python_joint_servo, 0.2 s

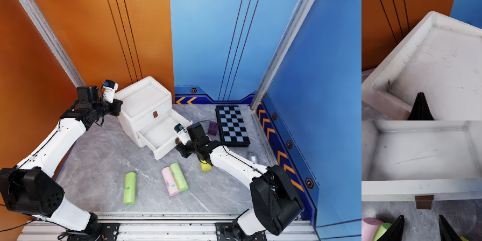R joints 31 91 58 -12 -10 -9, 350 -60 124, 50 50 -70, 70 -72 -1, 47. L joints -4 96 88 -24 13 9, 493 233 281, 82 -28 -49, -33 -94 -1, 0. Camera -58 -63 795, 65 0 -76, 0 -100 -1
right.servo_j([0.549, 1.584, 1.010, -0.215, -0.177, -0.153])
right.gripper.move(0.047)
left.servo_j([-0.061, 1.669, 1.539, -0.415, 0.235, 0.165])
left.gripper.move(0.000)

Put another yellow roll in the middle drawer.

right.servo_j([0.521, 1.439, 0.895, -0.307, -0.044, -0.035])
right.gripper.move(0.048)
left.servo_j([-0.062, 1.679, 1.528, -0.450, 0.228, 0.167])
